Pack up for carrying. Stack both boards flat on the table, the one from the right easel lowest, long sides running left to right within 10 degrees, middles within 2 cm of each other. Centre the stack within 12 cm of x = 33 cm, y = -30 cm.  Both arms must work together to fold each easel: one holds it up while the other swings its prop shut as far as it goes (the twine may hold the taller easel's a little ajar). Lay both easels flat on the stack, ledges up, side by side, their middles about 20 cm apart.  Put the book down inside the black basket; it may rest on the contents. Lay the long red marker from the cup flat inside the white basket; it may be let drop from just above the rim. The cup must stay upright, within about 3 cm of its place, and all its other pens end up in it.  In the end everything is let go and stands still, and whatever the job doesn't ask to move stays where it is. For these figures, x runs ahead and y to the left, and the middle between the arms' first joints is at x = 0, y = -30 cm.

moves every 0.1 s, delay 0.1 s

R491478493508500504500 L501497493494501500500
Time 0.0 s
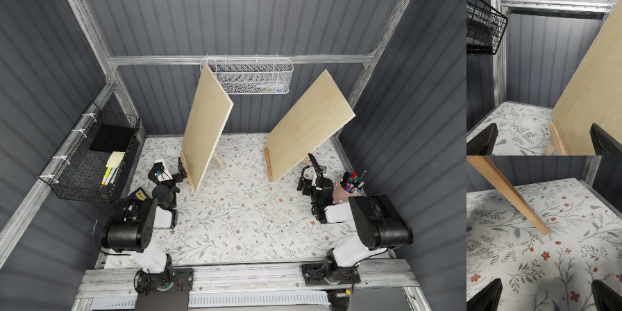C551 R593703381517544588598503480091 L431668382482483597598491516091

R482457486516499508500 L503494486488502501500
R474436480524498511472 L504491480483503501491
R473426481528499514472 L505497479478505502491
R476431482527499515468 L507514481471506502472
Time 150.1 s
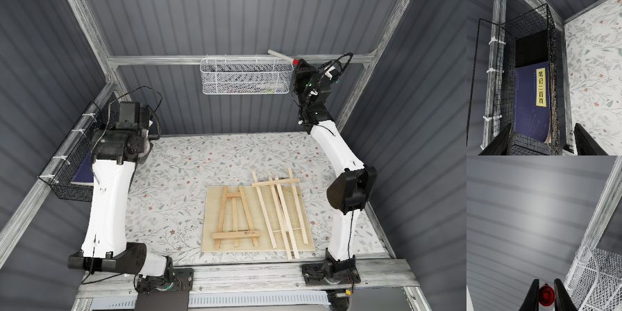C551 R563591439497470595519594530014 L416619357444562555574567499058

R458505522511484487490
R469504514508489491490
R476505513506493494490
R481504512505495496490
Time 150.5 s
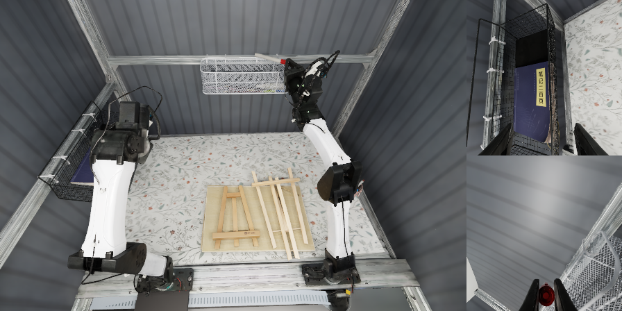C551 R554594446482466592523590538014 L416619357444562555574567499058

R482504513505496497490
R484508511503497496490
R484512511501497496490
R484513510500497496490
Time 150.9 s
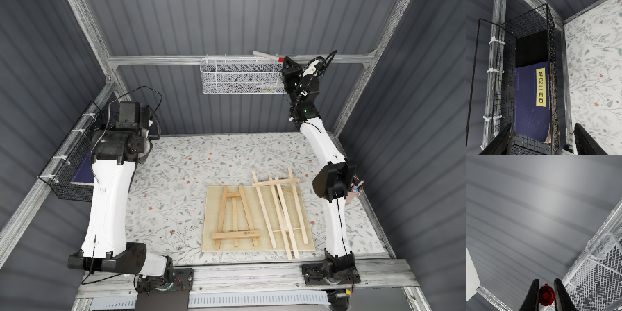C551 R553593449481462590523588542014 L416619357444562555574567499058

R484512510500497497490
R484513511500497497490
R484514512500497497490
R485516513500497497490
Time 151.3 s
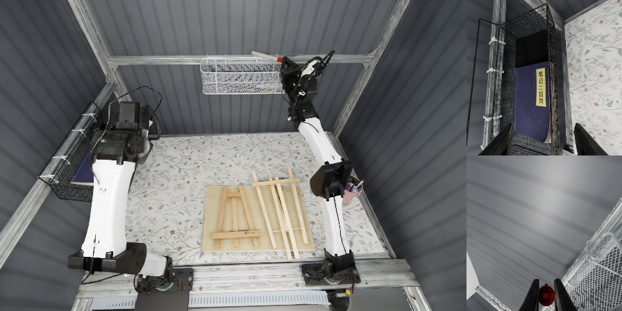C551 R552594451480461590523587543014 L416619357444562555574567499058

R486516511499497497490
R486514508499497497490
R487512505499497497490
R488509503500497497490
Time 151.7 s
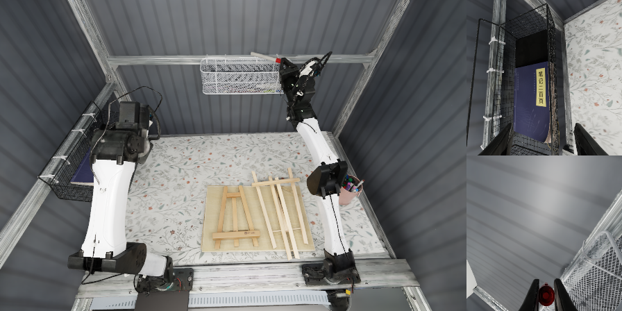C551 R551596453480462590523588542014 L416619357444562555574567499058

R488508503500497497490
R488509503500497497490
R489508503500497497490
R491507503
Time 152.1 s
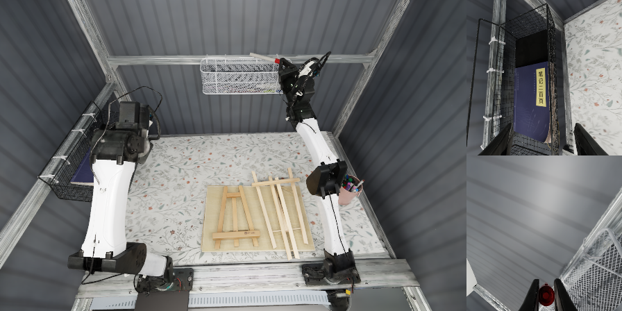C551 R550596453478462590524587543014 L416619357444562555574567499058

R496503502
hold
R501497499
R502497498
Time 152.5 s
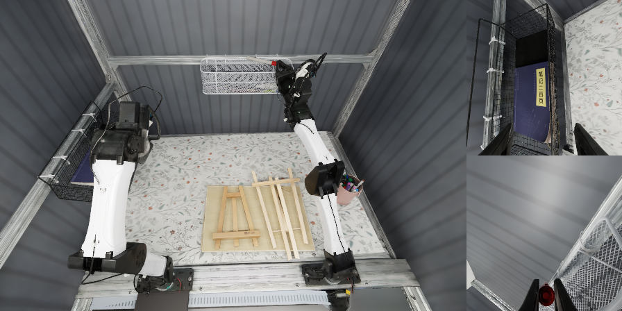C551 R548599454476463590524587543014 L416619357444562555574567499058

R502498499
R502498499
R502498499
R502498499
R502498499
R502498499
R501498499
R502497499
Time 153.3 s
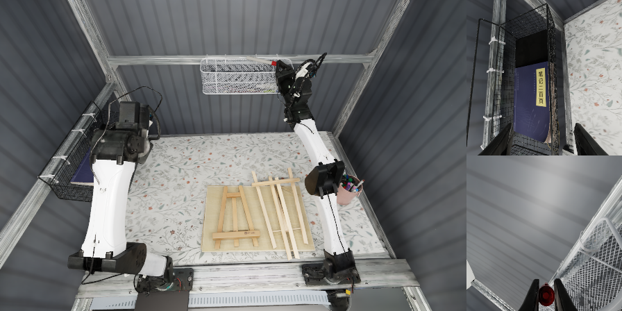C551 R548599454476463590525587543014 L416619357444562555574567499058

R502496498
R502496498
R504496498501495501490
R507496498500490500490
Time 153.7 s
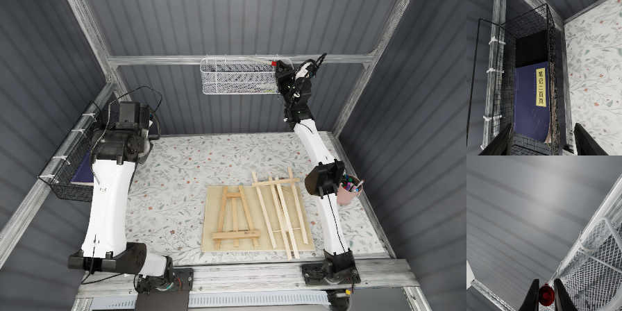C551 R547599454476463590524587543014 L416619357444562555574567499058

R505496497500487500490
R506495497500490501490
R503495497500493501490
R499496497500496501490
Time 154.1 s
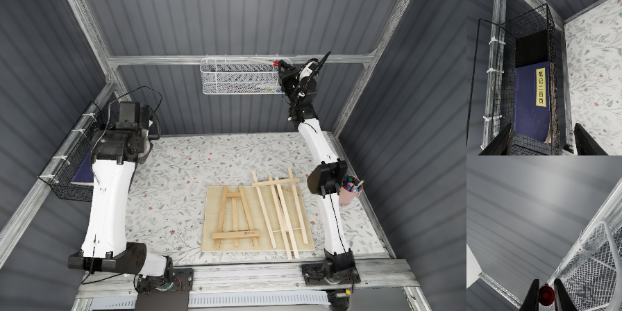C551 R549599454468463587521587545014 L416619357444562555574567499058

R499495497
R499495497
R500495498
R500495498
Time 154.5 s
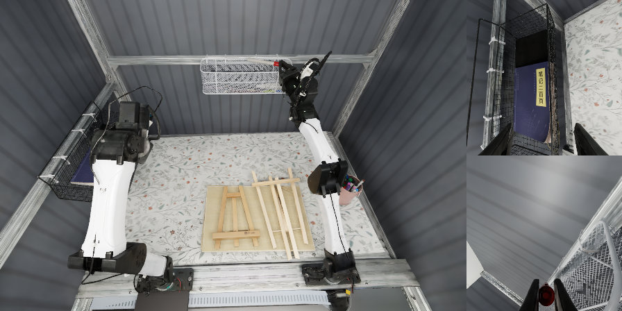C551 R550599454466463587520587545014 L416619357444562555574567499058

R500496498
R499503502
R499507503
R500507503
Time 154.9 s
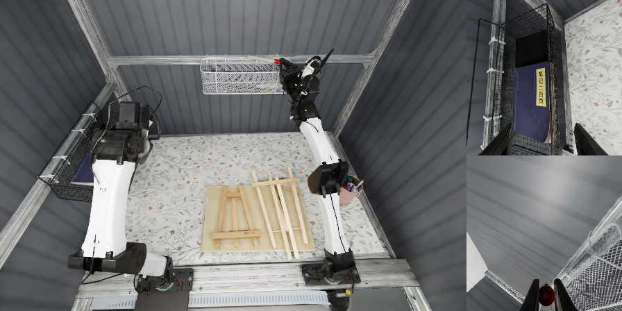C551 R550596453466461586519586547014 L416619357444562555574567499058

R500506503
R500503502
hold
hold
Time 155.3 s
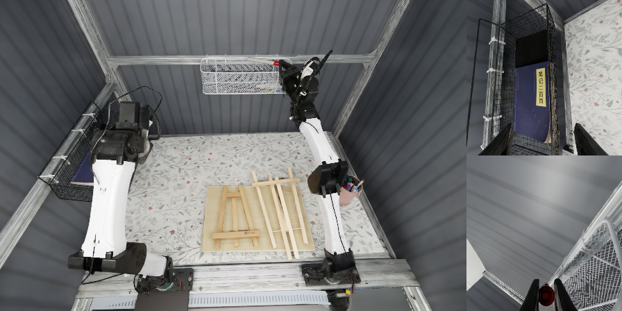C551 R549598454466463586519587545014 L416619357444562555574567499058

R501498499
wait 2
R500499500500500500514
R500499500500500500513
R500499500500500500510
R500502501
R499504502
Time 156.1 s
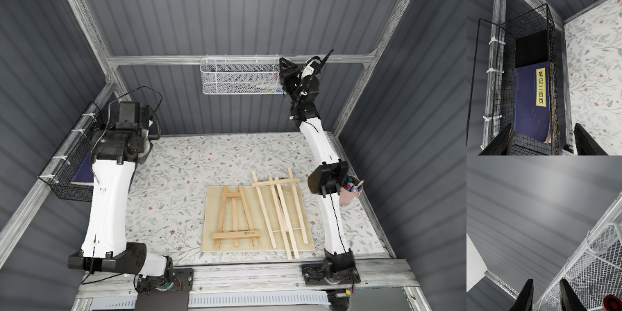C551 R549597453466461586519587546026 L416619357444562555574567499058

R499505502
R500503502
R500503501500500500500
R501497496
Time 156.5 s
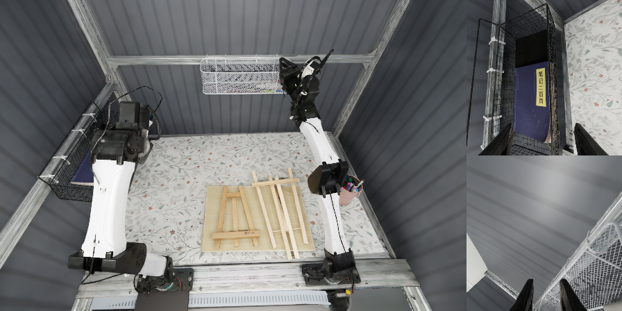C551 R549596453466462586519587546026 L416619357444562555574567499058

R502491491502500501500
R505484477503500501500
R508478465503500501500
R512475455504500501500
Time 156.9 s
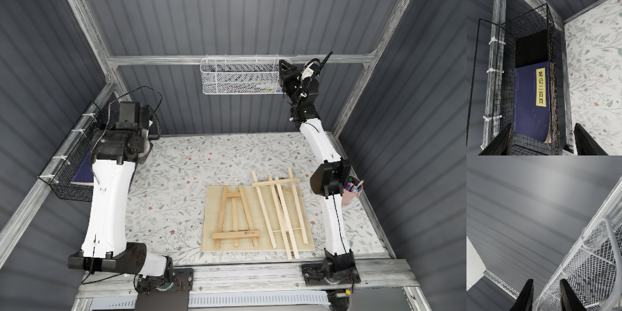C551 R550599452466464587519588544026 L416619357444562555574567499058

R513469451507499501500
R513469454508499501500
R512474460507500501500
R510481467506500501500
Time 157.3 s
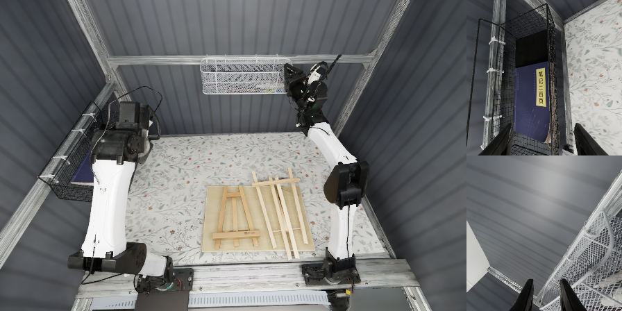C551 R553597441465465587519588544025 L416619357444562555574567499058

R507488473504500501500
R506489478503500501500
R506489480
R506487480
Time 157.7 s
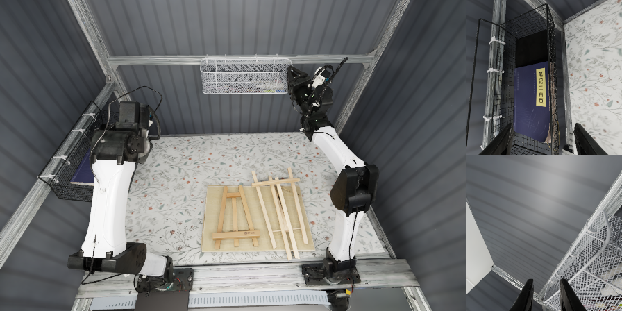C551 R555597435466464587519588544025 L416619357444562555574567499058

R506487480503500500500
R506486480
R506486481
R504487484
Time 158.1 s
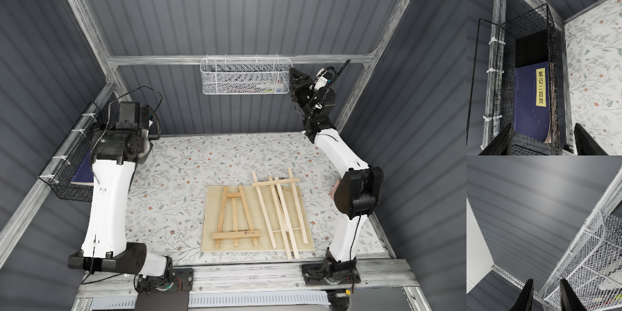C551 R556597432466465587519588543025 L416619357444562555574567499058

R503488487
R502489489
R502490489
R502489489
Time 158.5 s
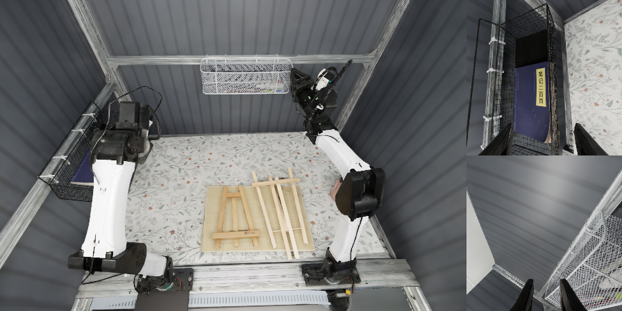C551 R557596431466464587519588544026 L416619357444562555574567499058

R502488489
R502487490
R502490493
R501497497
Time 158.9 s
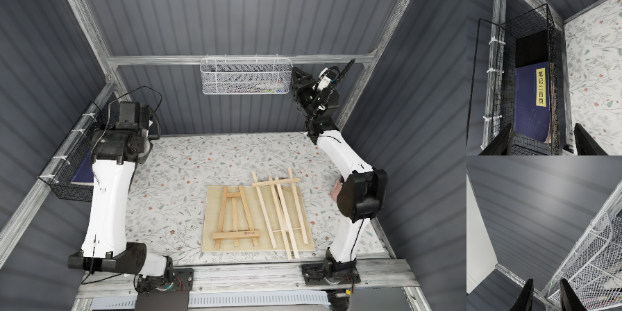C551 R557593429466462586519587546026 L416619357444562555574567499058

R500503501
R499506503
R499505503
R499504503
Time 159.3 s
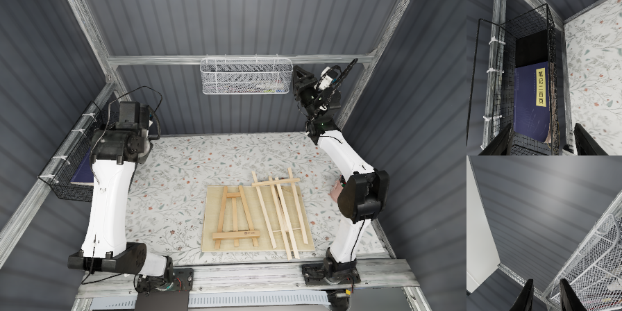C551 R557592428466461586519586547026 L416619357444562555574567499058

R499504503
R499504503
R499504503
R499504503
R499504503
R500504503
R500504503
R500503502
R499503502
R500503502
R500502502
R500502502
R500502502
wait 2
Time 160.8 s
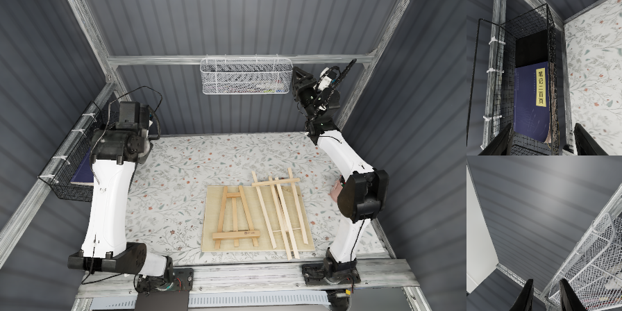C551 R557594428466462586519587546026 L416619357444562555574567499058

done
